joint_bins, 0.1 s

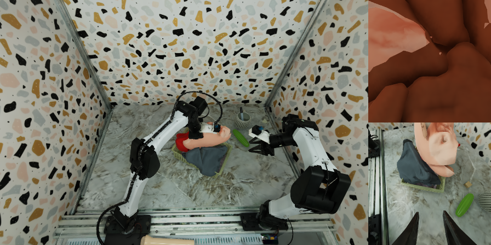R joints -18 87 76 -79 -45 -89, 280 -267 201, 21 67 -71, 95 -30 -1, 44. L joints -39 127 130 -74 13 58, 362 -38 171, 9 -37 -92, -98 13 -15, 12. Camera -125 62 875, 64 -2 -77, -2 -100 0

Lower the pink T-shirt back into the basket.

128 128 128 128 128 128 121 128 128 128 128 128 128 0
